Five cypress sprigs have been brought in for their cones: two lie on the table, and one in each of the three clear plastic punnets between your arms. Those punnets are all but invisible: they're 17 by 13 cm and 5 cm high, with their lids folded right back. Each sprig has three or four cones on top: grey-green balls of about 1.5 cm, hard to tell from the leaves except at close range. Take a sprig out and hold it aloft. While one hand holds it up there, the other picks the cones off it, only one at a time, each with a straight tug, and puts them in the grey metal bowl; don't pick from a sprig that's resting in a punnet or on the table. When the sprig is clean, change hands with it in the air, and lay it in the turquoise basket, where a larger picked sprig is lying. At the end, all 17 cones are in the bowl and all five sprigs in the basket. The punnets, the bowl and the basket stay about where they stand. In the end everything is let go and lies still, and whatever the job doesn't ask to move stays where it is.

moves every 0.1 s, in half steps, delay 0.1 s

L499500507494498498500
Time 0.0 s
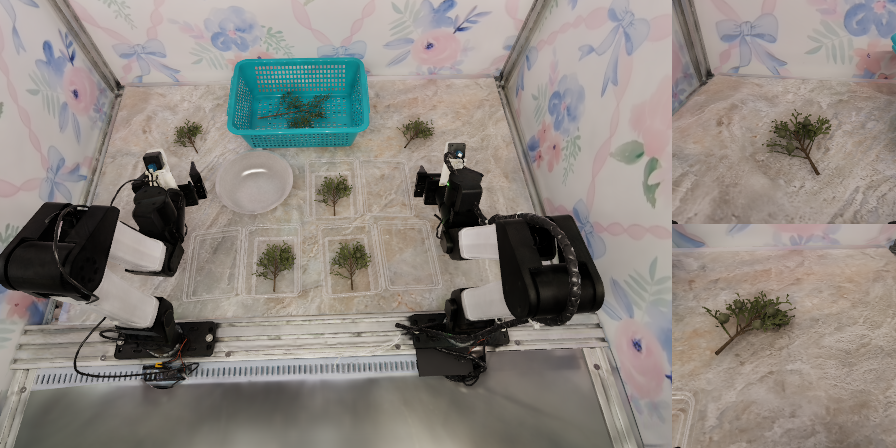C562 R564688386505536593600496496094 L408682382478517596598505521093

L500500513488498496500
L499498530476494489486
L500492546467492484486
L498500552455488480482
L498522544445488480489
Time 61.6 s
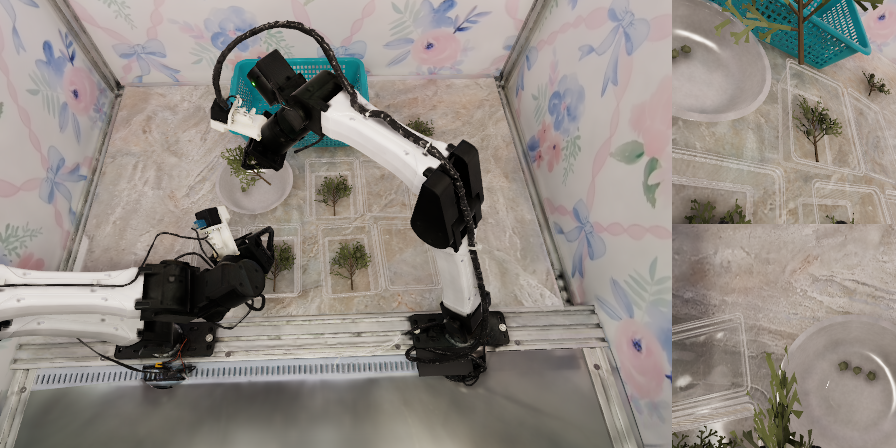C562 R457657366435576503514508599018 L466672335528543586584446500046

R541490578530502488490 L498516483478504516500
R537490567524504489490 L497512488483502512500
R540494569525504487490 L494516485482502514495
R537496572528504487490 L494516485479502514495
R541498583531504486490 L497512485478502516500
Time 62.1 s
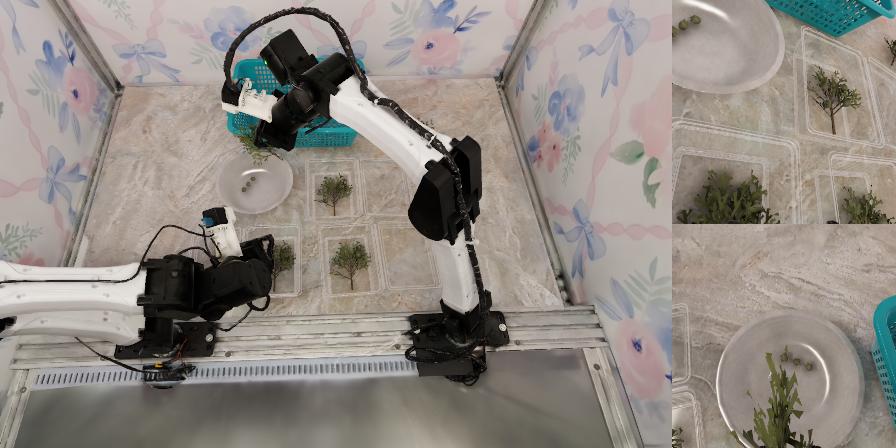C562 R462654378437577515515493599018 L467675332527555579588452503038

R537500570525506487490 L495510486482502514500
R538500575527506488490 L493514487482500514495
R537500580531506489490 L490516487480500515495
R538500591537508488490 L493516487478500516500
R531498577530508491490 L492510491482500514500
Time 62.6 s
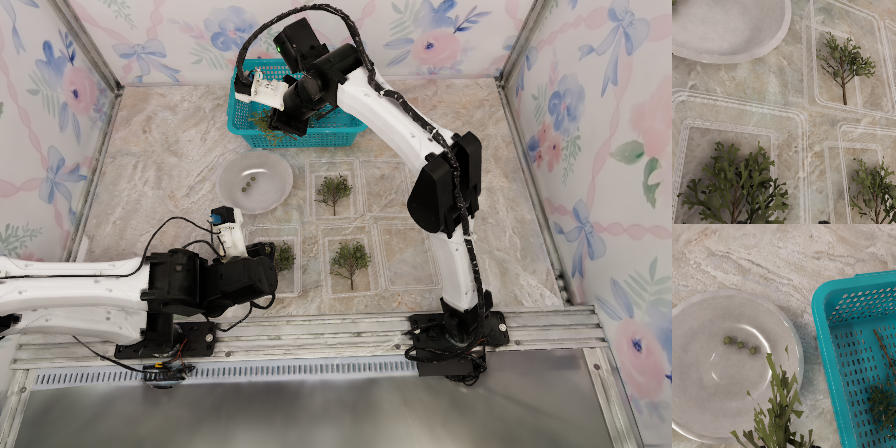C562 R469655393442577528515476596018 L468677329526566570591459505032

R534502580531508489490 L490512490482500514500
R534508583531508489490 L490514490480500515500
R540506595535508487490 L491516488476502517500
R534508577529508489490 L492512491482500514500
R534510580530508488490 L490514490480502515500
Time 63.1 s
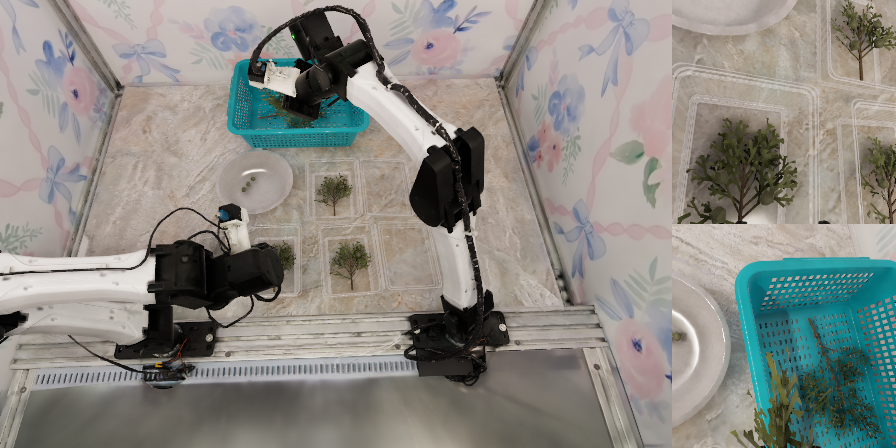C562 R475655405446573542516461590018 L469679327524574562593464507032

R533510582531508489490 L491516488481504518500
R537508592535510487490 L491518488477504520500
R535510578529510489490 L490514490482504516500
R537508582530510488490 L490514490482504516500
R537506582531510489490 L489514489481504518500
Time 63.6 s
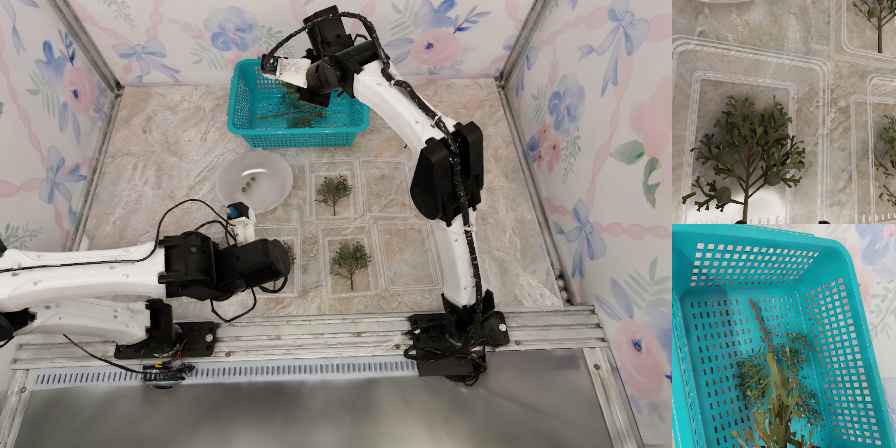C562 R481657419451568554516446582018 L469681325521582553595470508032

R540504595535510487490 L491516488478504518500
R535504576529510489490 L490512490482504516500
R535514578528510487490 L489514489482504516500
R532516579530510485490 L489514489481504518500
R535524588534510483490 L489516489477504520500
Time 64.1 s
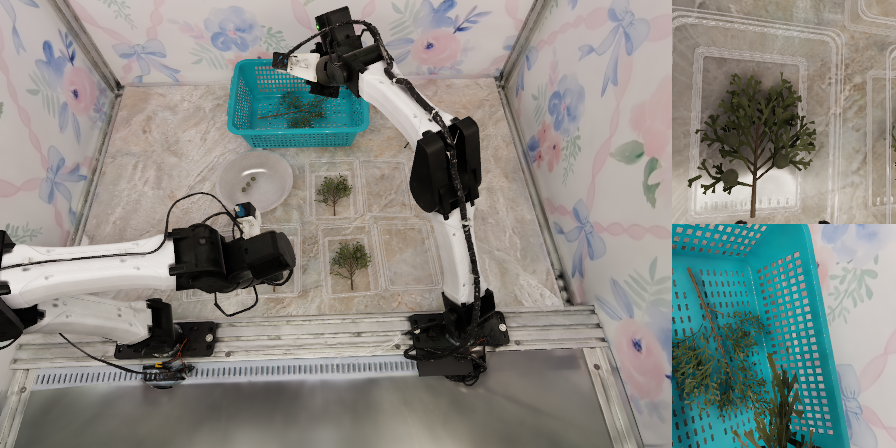C562 R487660433457561566513432572018 L470684323517589542597478508032

R533520572525510487490 L487512490482504516500
R530534559521510483490 L487512487482504516500
R523546548516510480490 L487514487481504518500
R517564546514510475490 L489516489478504518500
R516558535509510479490 L487512490482502516500
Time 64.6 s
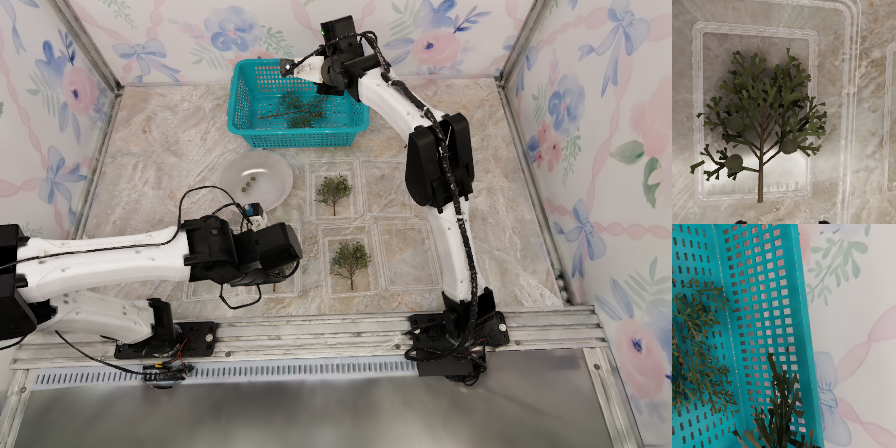C562 R490667443463558572508424565018 L470686322513594532598484507032

R513564528506510477490 L486512489482504516500
R510558523504508475490 L487512487482504516500
R508552522506508477490 L486512489482504516500
R507554521504508478490 L486512489484502518500
R505548514503508480490 L484510488484502518500
